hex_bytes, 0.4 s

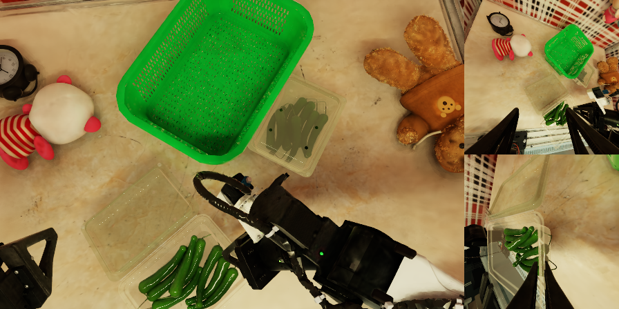R -2 628 17, -64 77 -3, 65 56 52, 12. L -243 450 19, 11 76 65, 93 -31 20, 72. Camera 749, 0 96 28, 100 0 0

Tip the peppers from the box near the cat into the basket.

8187CE7CA8088117F6EAB8008008008008008003EA
